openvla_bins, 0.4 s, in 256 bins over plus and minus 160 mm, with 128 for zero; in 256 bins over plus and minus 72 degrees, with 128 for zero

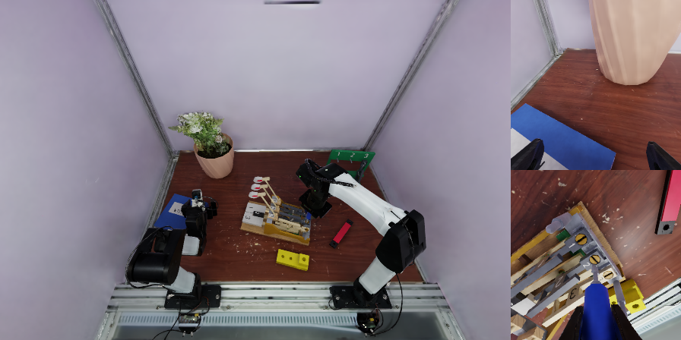R 216 172 803, 1 63 77, 68 56 -47, 23. L -247 139 917, -18 -54 82, 98 -8 16, 86. Camera 884, -1 -64 -77

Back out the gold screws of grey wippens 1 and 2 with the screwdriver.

129 127 133 127 133 132 35 128 128 128 128 128 128 255
